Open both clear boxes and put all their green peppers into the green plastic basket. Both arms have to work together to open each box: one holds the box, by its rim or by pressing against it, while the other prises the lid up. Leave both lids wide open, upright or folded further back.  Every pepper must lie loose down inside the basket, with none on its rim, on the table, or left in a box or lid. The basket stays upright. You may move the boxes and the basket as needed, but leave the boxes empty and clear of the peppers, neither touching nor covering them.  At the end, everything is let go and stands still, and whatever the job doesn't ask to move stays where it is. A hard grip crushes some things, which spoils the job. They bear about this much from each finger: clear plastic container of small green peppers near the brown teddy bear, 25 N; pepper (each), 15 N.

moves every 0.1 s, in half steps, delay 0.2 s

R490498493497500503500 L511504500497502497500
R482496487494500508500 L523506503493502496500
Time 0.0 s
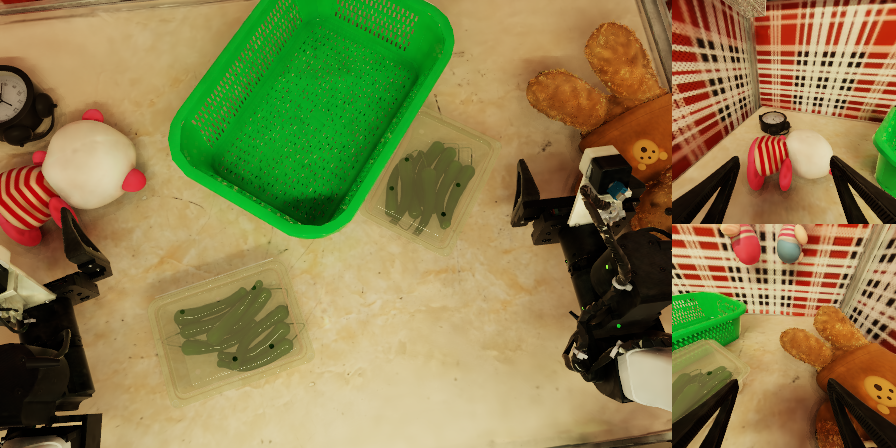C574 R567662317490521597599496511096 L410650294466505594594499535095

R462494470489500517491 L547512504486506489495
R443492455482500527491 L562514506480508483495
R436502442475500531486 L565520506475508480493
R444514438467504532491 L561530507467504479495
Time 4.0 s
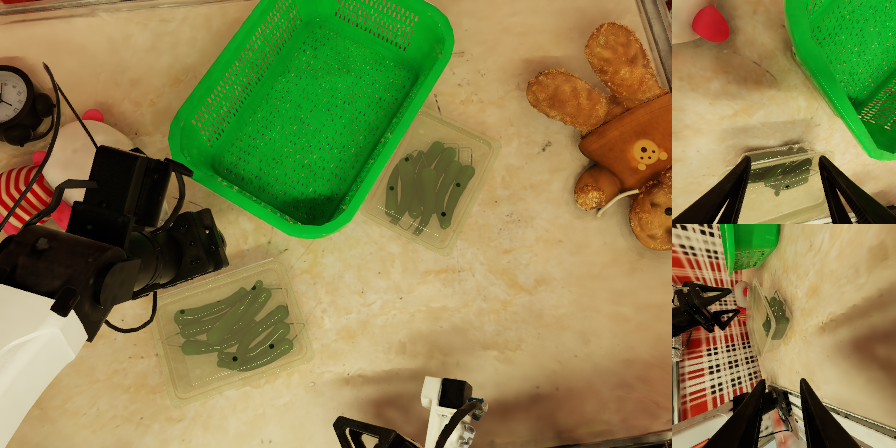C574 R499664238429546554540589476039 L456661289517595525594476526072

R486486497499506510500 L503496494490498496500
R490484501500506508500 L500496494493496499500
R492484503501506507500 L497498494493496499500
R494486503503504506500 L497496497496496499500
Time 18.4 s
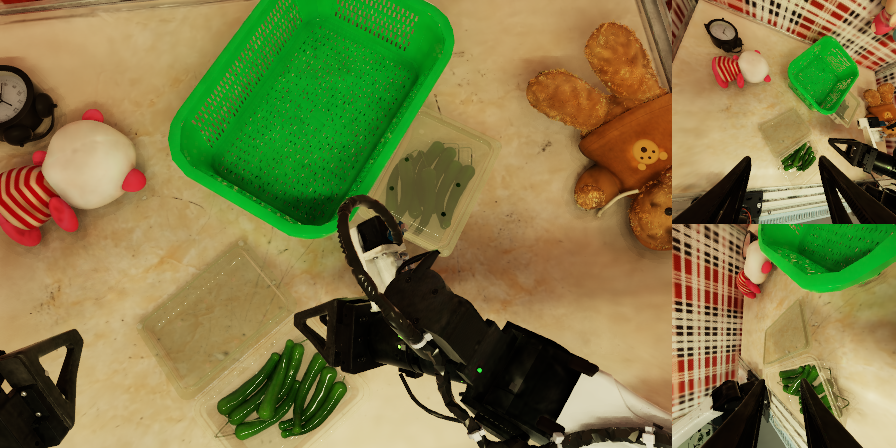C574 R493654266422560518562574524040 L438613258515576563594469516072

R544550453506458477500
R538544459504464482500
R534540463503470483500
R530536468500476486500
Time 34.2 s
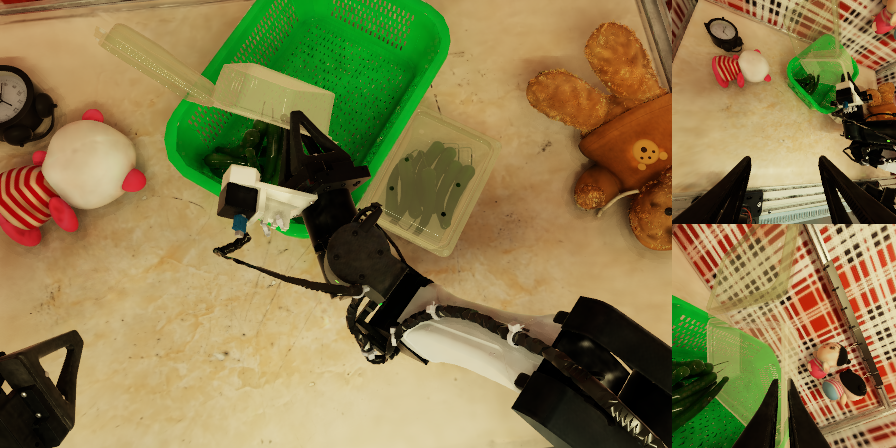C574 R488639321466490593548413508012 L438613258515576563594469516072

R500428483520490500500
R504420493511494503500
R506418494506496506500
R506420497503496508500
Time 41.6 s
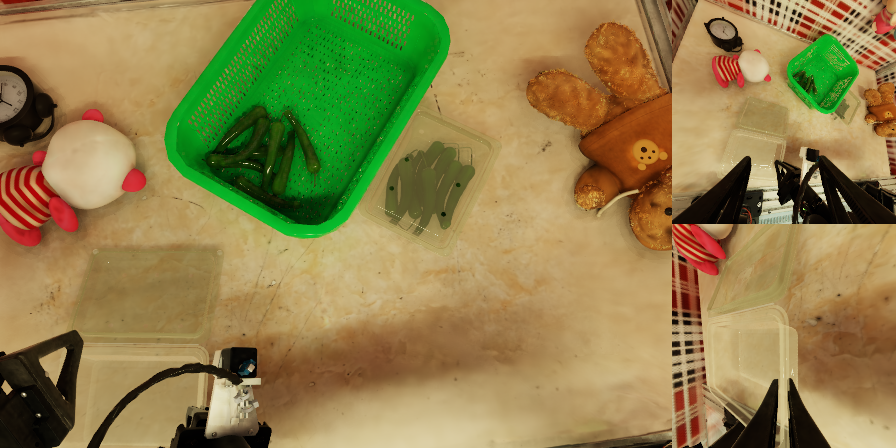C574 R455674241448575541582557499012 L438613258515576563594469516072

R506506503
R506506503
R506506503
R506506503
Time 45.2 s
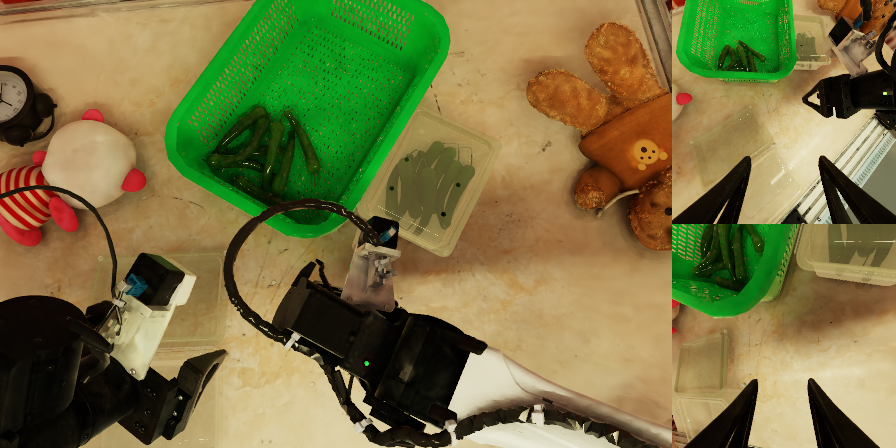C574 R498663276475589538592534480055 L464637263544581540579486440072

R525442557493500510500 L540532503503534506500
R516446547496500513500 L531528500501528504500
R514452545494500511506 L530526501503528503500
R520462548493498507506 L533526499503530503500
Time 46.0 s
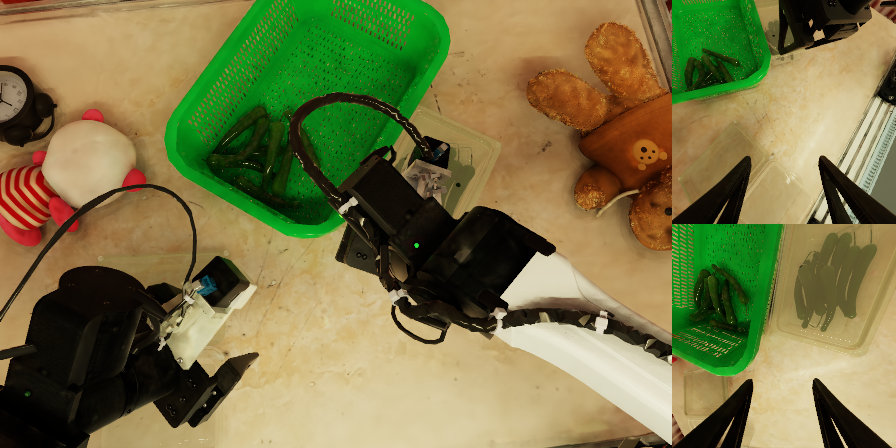C574 R510656292480592533592529473065 L472643264548582531564491423072

R527474566492500506500 L538534499501536504500
R520476554496502507500 L531526497500528503500
R521478550496500507505 L531520497501528501500
R523482551494500506505 L534522497503530503500
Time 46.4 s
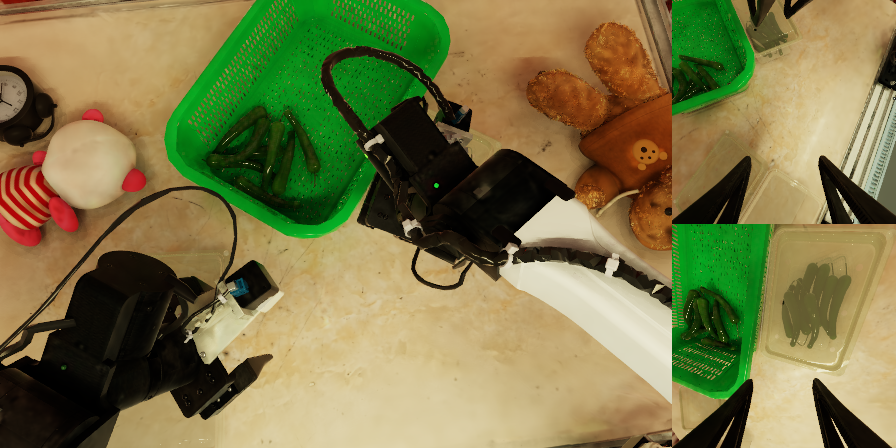C574 R518656302486595528592523468065 L476648265549584523552493415072

R528480568494500506500 L540526500503534503500
R521482558499502507500 L531518500501528501500
R523486554499502507500 L533514501503528500500
R524486555497500506500 L537510503504532499500
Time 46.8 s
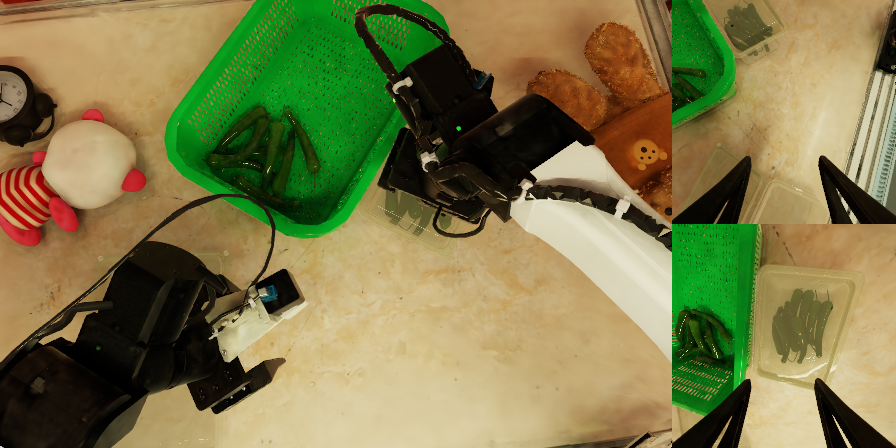C574 R525656311489596524592519465069 L480652265548586517541495409072

R530486569499502504500 L544514504504536501500
R523488557501502507500 L534510503503528500500
R525490554500502506500 L534512500503528500500
R528492557500502506500 L534514500503530500500
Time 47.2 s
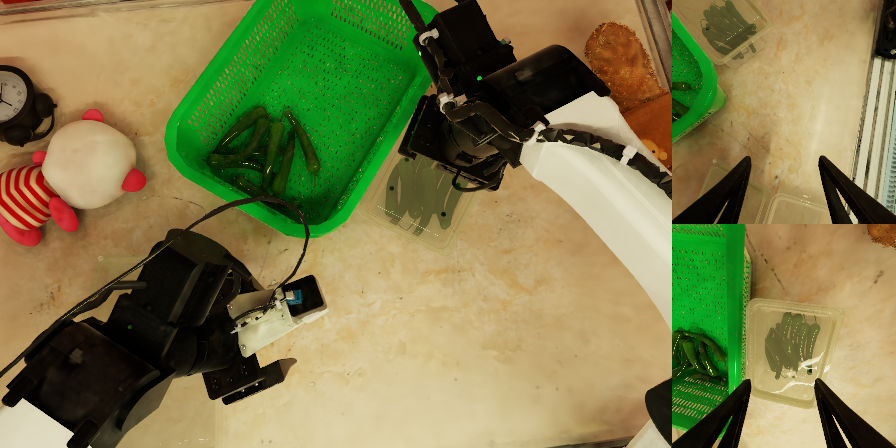C574 R532656320492597522591516462069 L484656266548587511529496404072

R528492571501502504500 L540518500501534501500
R523494557503502506500 L533514499500528500500
R523494548503502506500 L530510499501526499500
R517492542504502507500 L527508499501524499500
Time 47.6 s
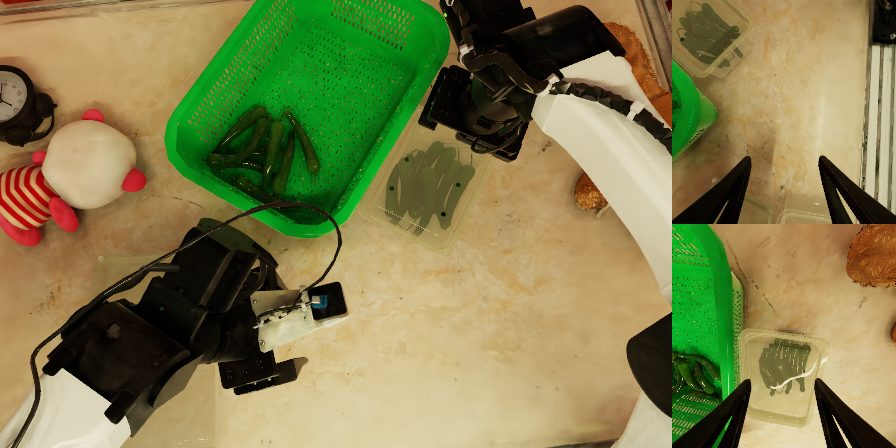C574 R538658328495598519591512460069 L488659266547588506517498401072

R514490545504502507500 L528510497500522500500
R510490544504502507500 L524510496499520499500
R510490538504502507500 L521508493499518499500
R507490530506502508500 L518504496499516499500
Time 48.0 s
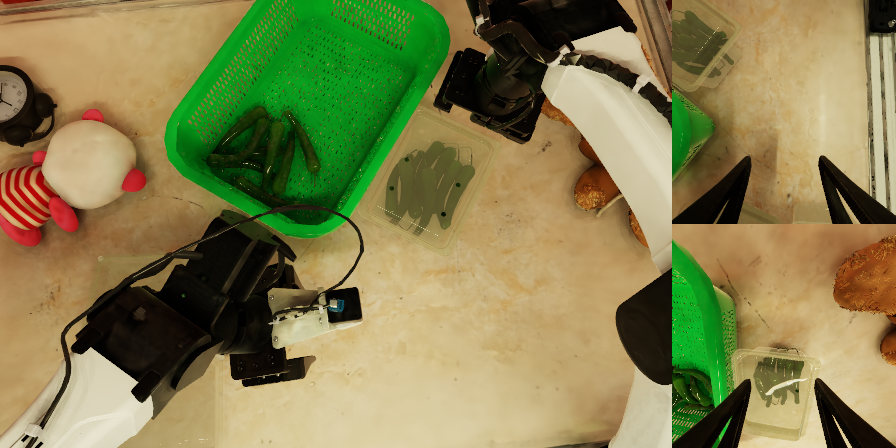C574 R542659333497598518591510460069 L490661267546589503508499400072

R503490525506502508500 L518504496499514499500
R500488525507502507500 L517504494496512499500
R499488530508502508500 L514506492496512499500
R500490531508502508500 L516506490496512499500
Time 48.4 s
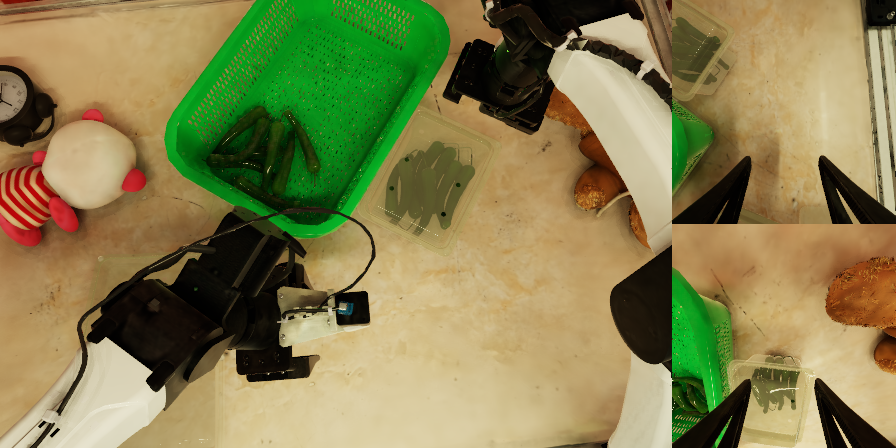C574 R544660335498599517591509459069 L492661268546589502503501400072

R501488530507502507500 L516506490496512499500
R499488527508502508500 L514504492494510497500
R494486520508502508500 L511502492494508497500
R493486516508502508500 L510500490494506497500
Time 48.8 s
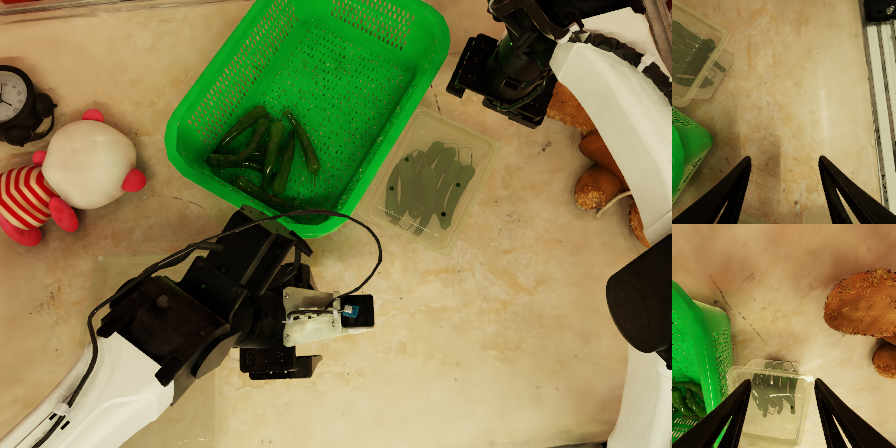C574 R546660338498599517591509459069 L493662268545589501500501400072

R491486517508502508500 L508500492494504497500
R491486517508502508500 L508500492494504497500
R491486514506502508500 L506502492496504499500
R491486514507502507500 L503502492
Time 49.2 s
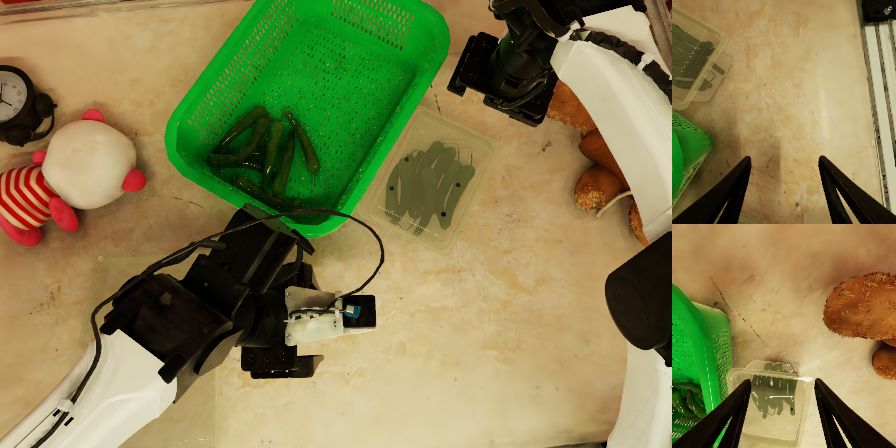C574 R546660338498599517591509459069 L493662268546589500499501400072

R493488513506502506500 L501502493
R494492508 L499502496
R496494504
R497496503
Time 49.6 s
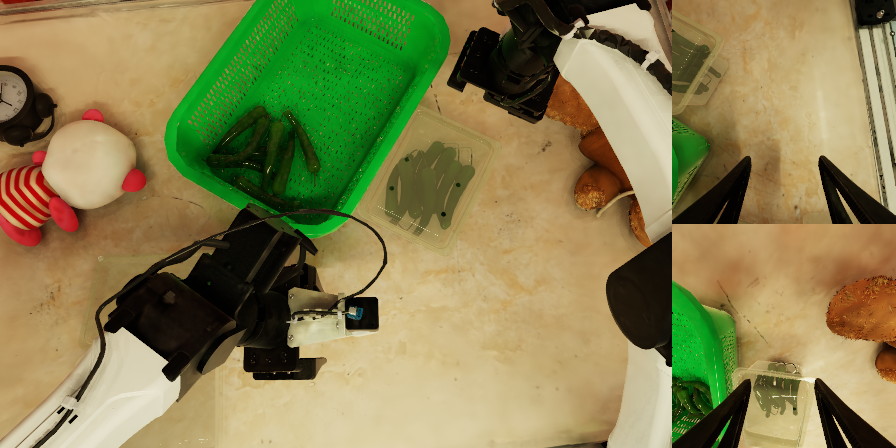C574 R545659339495598519590512459069 L494662267547588498497499400072

hold
hold
hold
R500508500
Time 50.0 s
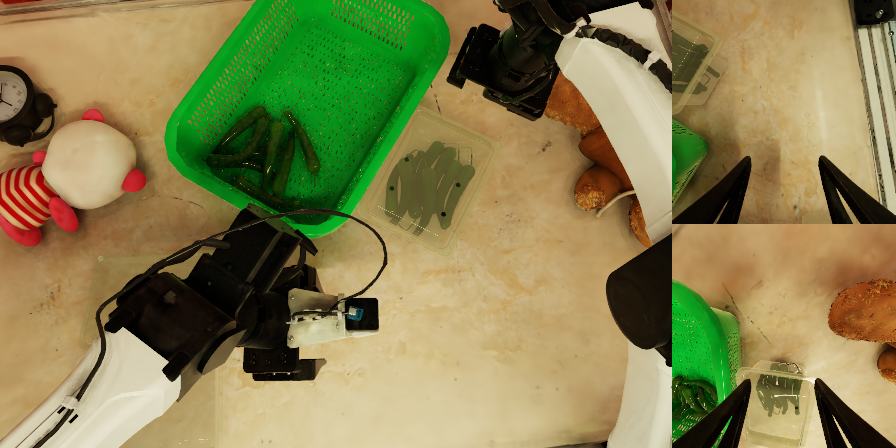C574 R545659339494598519590513459069 L494662267547588498497499400072

R500516500
R500536500
R500556497
R497568494497496500500
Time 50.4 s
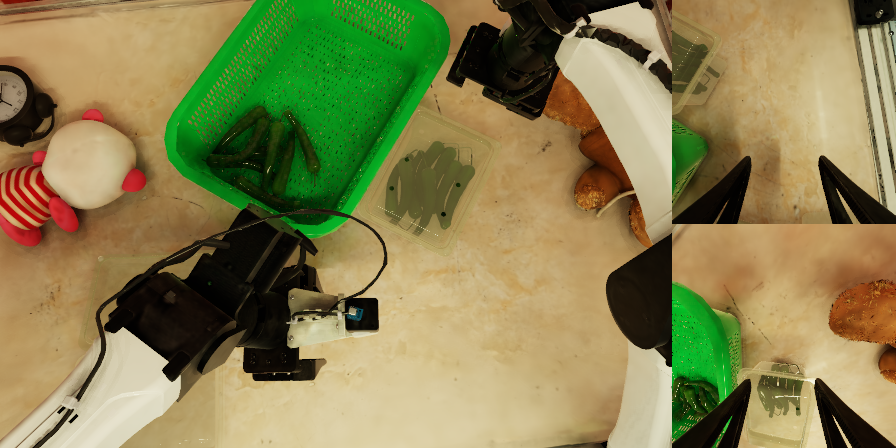C574 R545660340494598520590514459069 L494662267547588498497499400072

R494564497
R489550494504496501500
R483538489506496500500
R476514473507494501500
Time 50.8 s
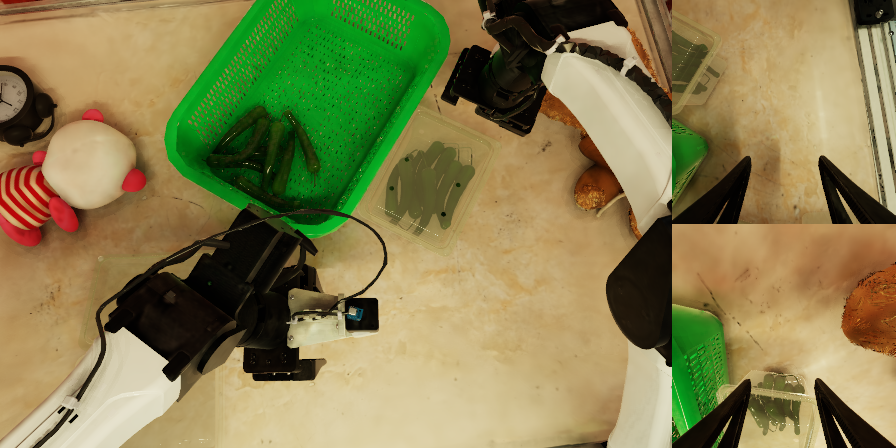C574 R545671338495598517590512458069 L494662267547588498497499400072

R465492462507492501500
R455476449507488501500
R451472445508486503500
R455478438507484501500
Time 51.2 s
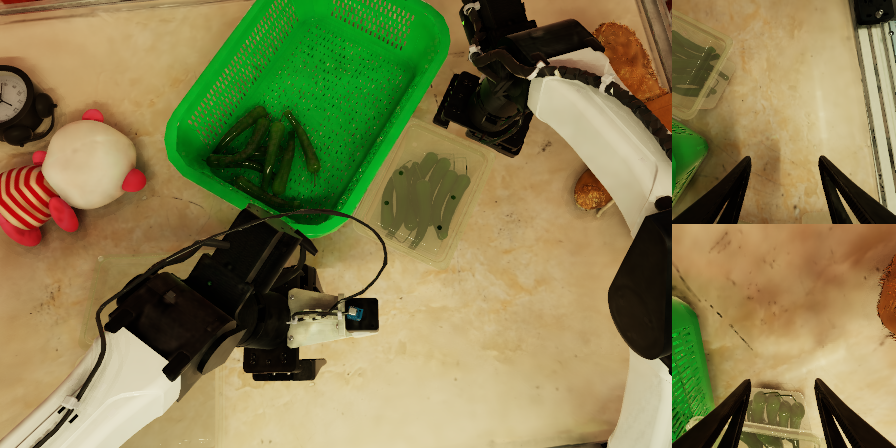C574 R541676333494599516591512461069 L494662267547588498497499400072

R458484435506484500500
R459484436504482501500
R459486436504480501500
R460486435503478500500
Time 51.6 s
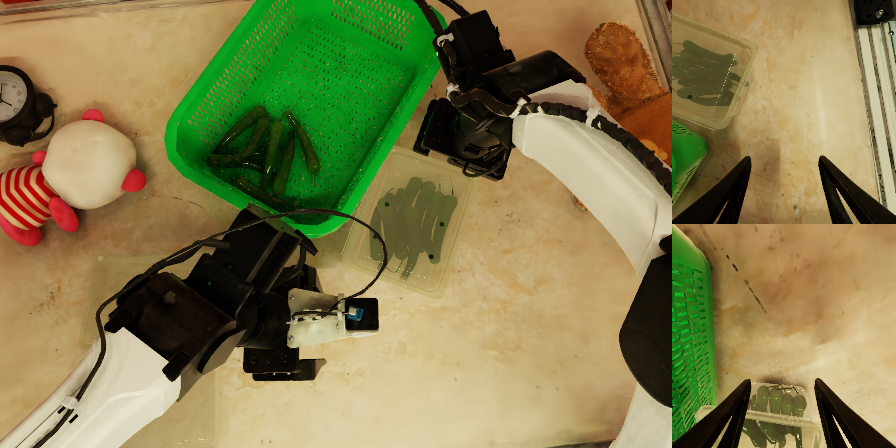C574 R534675323492598517594513469069 L494662267547588498497499400072

R462486433503476500500
R462488431503474500500
R465490428503472500500
R466490426503470500500
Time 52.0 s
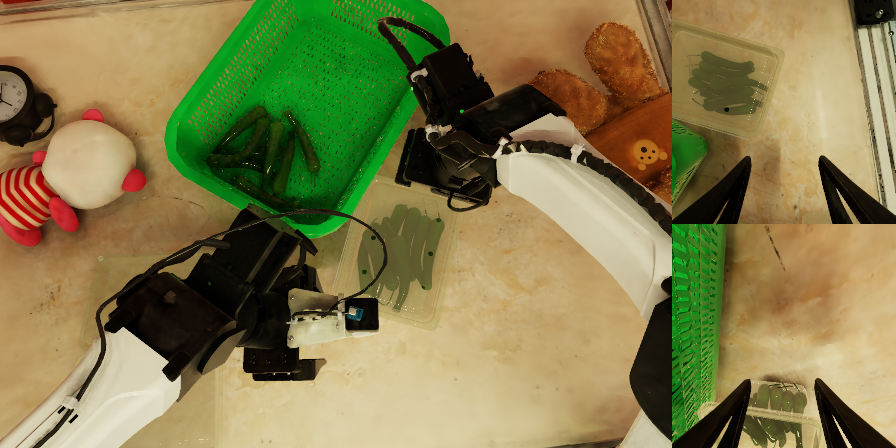C574 R528674313491598517597513478069 L494662267547588498497499400072

R470490431503470500500
R480490449503476500500
R484490456501476501500
R487492459501478501500
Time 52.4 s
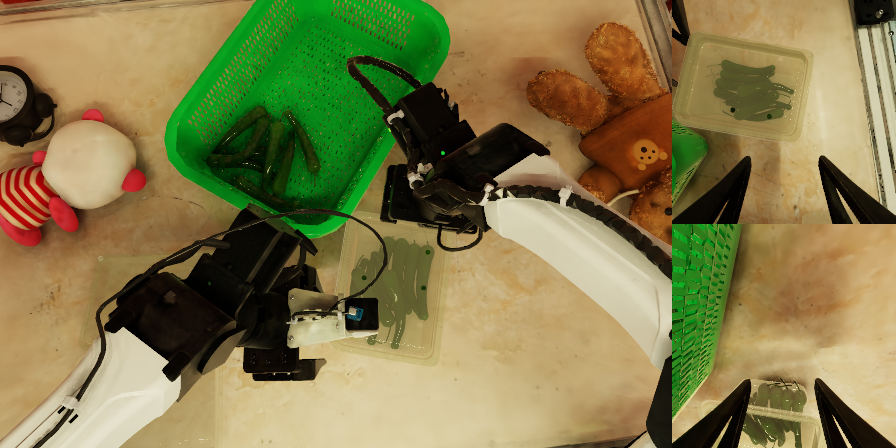C574 R523674303489598516599513490069 L494662267547588498497499400072

R487494453501478501500
R490494459500482500500
R493494465500482500500
R496494470501484499500
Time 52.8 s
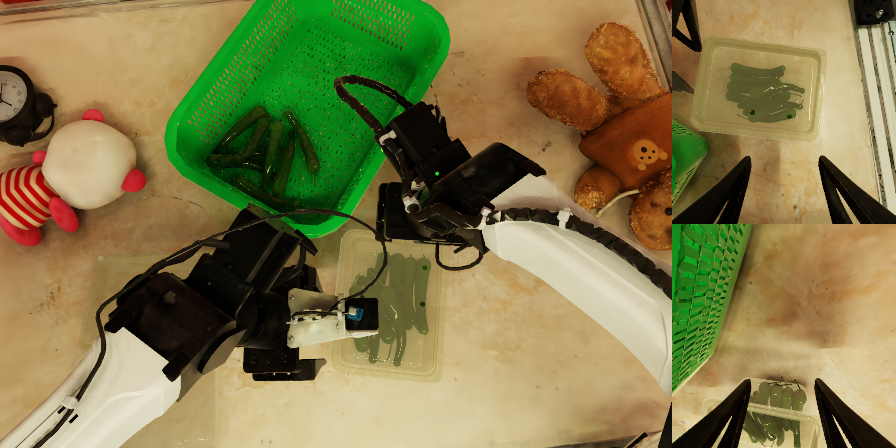C574 R521674299487598515599514497069 L494662267547588498497499400072

R496494467501484499500
R496494465500484500500
R497494469500486500500
R500496472500488500500
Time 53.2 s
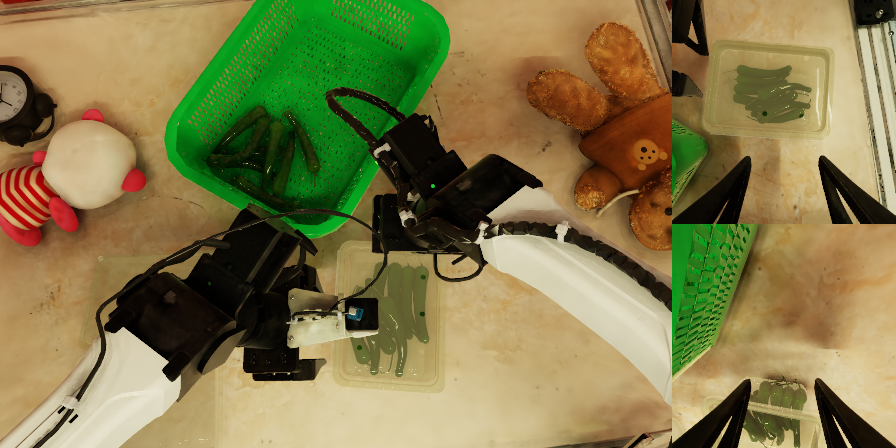C574 R520673296486598515599514502069 L494662267547588498497499400072

R497496472501488499500
R500496475501488499500
R501496479500490500500
R504496484500492500500
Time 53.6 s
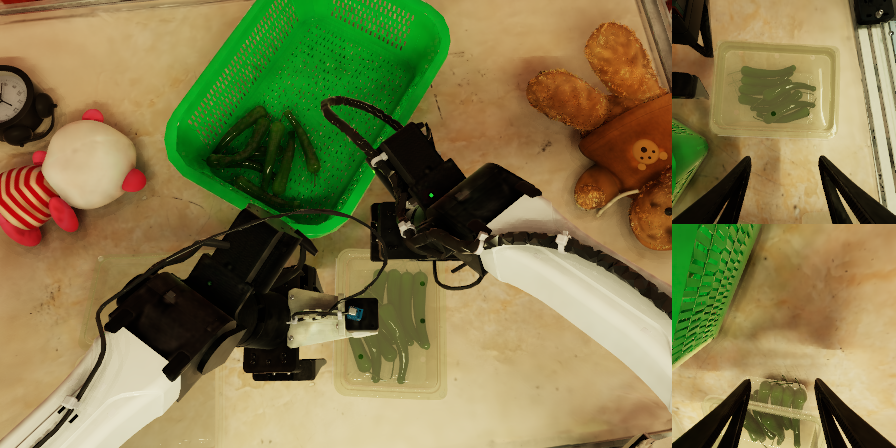C574 R519673294486598515599514504069 L494662267547588498497499400072

R504496484500492500500
R504496484501492499500
R506496486501492499500
R504496487499494499500
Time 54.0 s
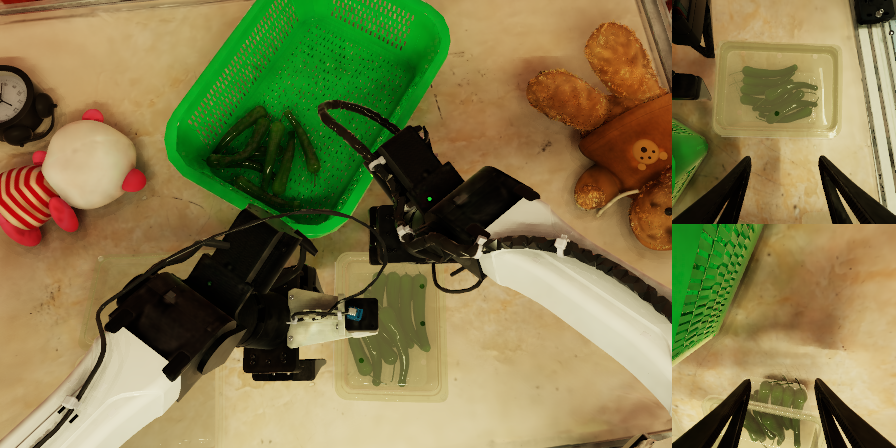C574 R519673294485598515599514506069 L494662267546589498497499400072

R501496493
R500500494
R500500494
hold
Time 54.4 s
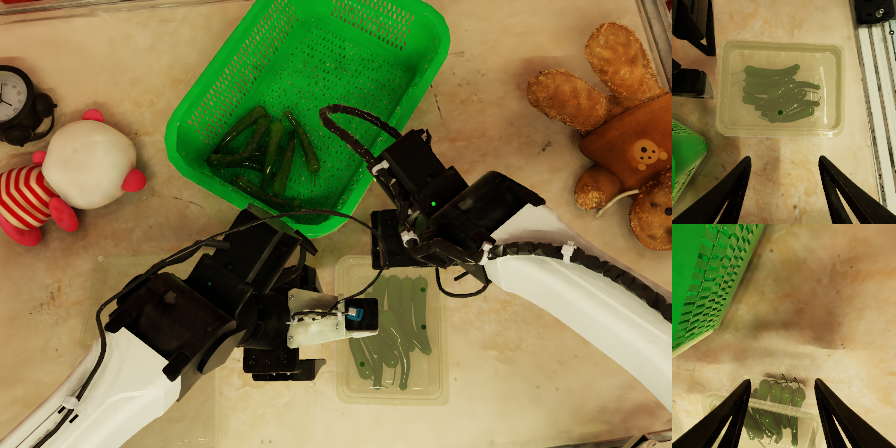C574 R519673293485598515599514508069 L494662267546589498497499400072

hold
hold
R501492501
R500484506
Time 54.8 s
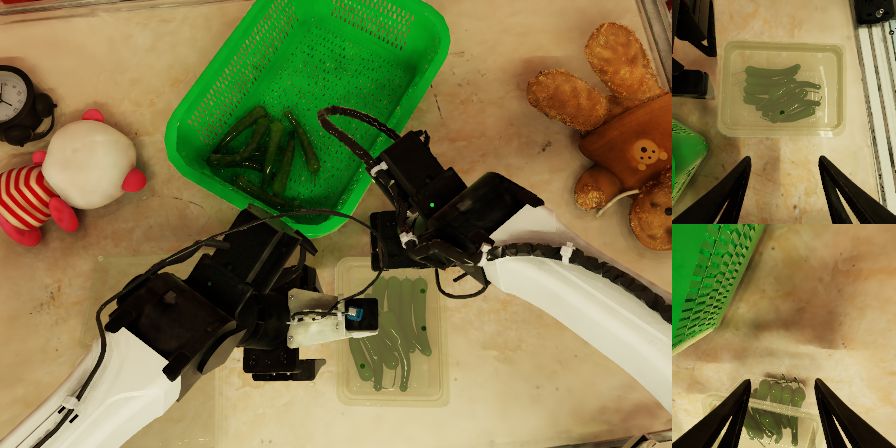C574 R519673292485598514599514508069 L494662267546589498497499400072

R500458511
R499436518
R508420514503500508500
R521414501500500514500
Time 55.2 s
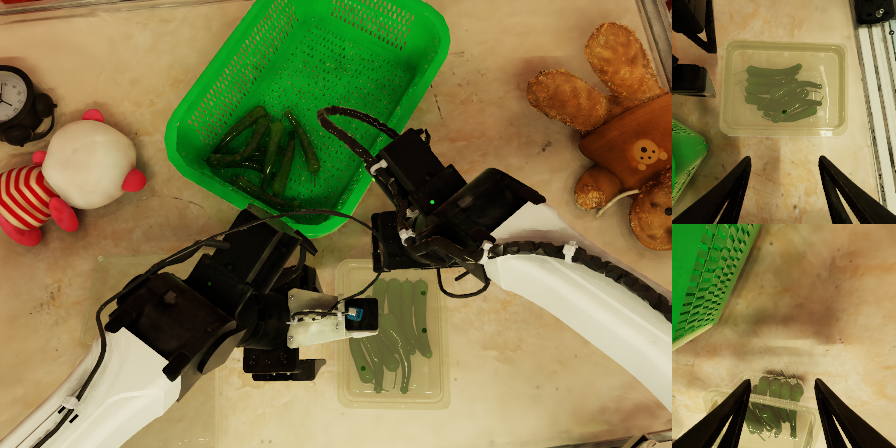C574 R519669292486598513599513509069 L494662267546589498497499400072

R542430480496500524495
R555446470493500533495
R559474455490496541493
R557496443489494545493
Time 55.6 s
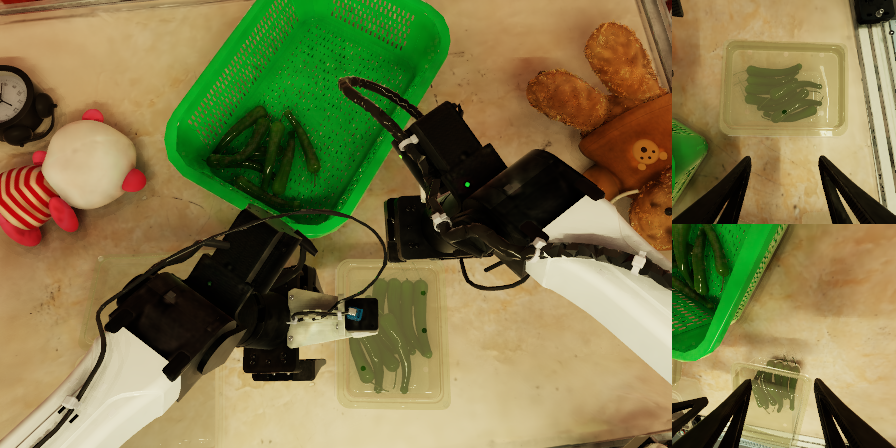C574 R524656291476596514597523508065 L494662267546589498497499400072

R544508442489492551493
R533506448493492555493
R523506455497490559493
R517506458499490561493
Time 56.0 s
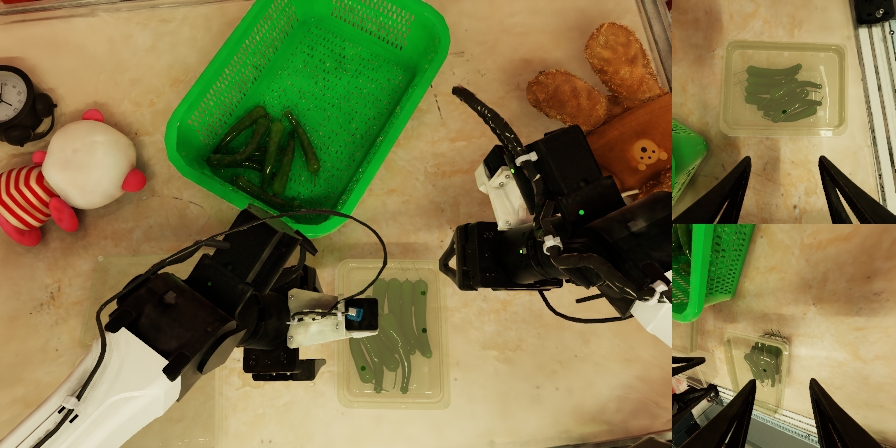C574 R537657280457590506590543504056 L494662267546589498497499400072

R513506462499490561493
R507502467500490557493
R500496477503490548493
R496494479504490544493
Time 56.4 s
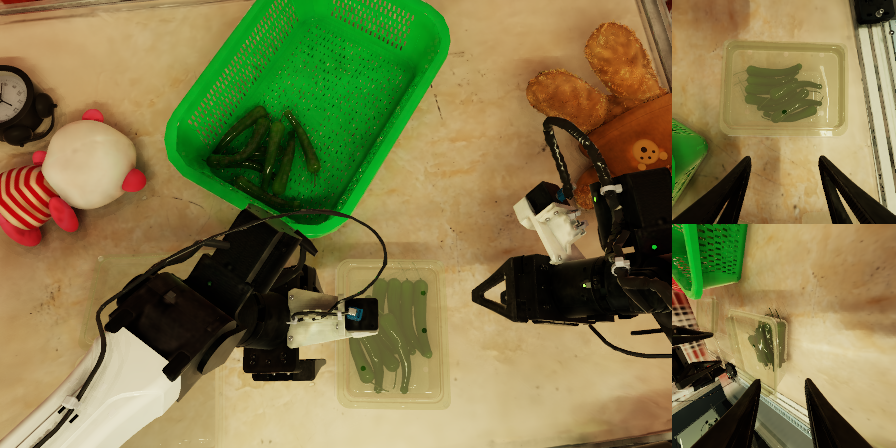C574 R544660272435576503576565500046 L494662267546589498497499400072

R497494480501492541493
R499498479499494538493
R499500482496496533500
R497500480496496533500
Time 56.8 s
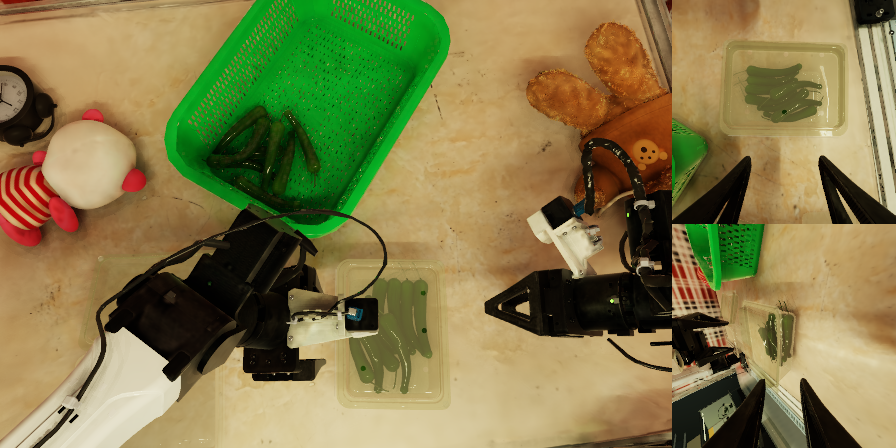C574 R545660270423564502564577503037 L494662267546589498497499400072

R499500482494498534500
R501500482493498535500
R499498484494498528500
R496494487496500524500
